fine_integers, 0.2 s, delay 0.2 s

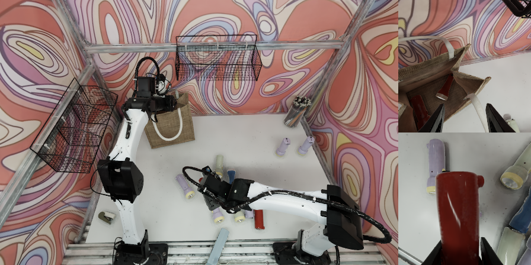R 192 28 117, 39 26 -89, 47 -88 -5, 43. L 557 207 297, 73 -33 -60, -28 -94 18, 52. Camera -94 65 882, 63 1 -78, -1 -100 -2
19221,2810,11695,-28214,-6864,-6724,4270,55716,20700,29736,25634,-2555,12229,5212

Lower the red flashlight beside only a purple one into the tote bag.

24259,2609,17098,-25287,-8705,-9168,0,50016,19115,30410,24188,-3210,10251,5500
